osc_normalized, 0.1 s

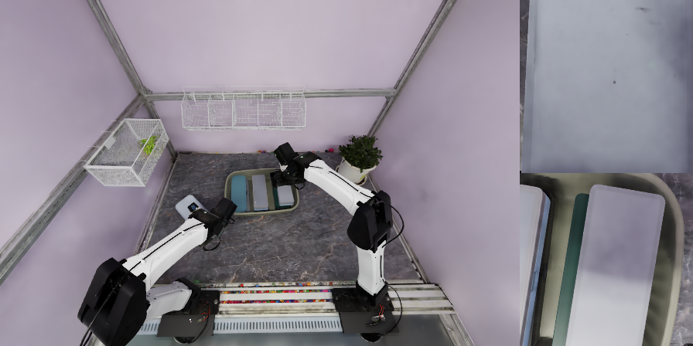R 430 -57 148, 42 7 -91, 21 -98 2, 89. L 240 266 85, 36 36 -86, 72 -69 1, 88. Camera -53 57 795, 63 0 -77, -1 -100 -1

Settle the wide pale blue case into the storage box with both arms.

[-0.021, 0.018, 0.003, 0.013, -0.018, 0.120, -0.99, -0.001, 0.000, 0.030, 0.000, 0.009, -0.118, -0.05]
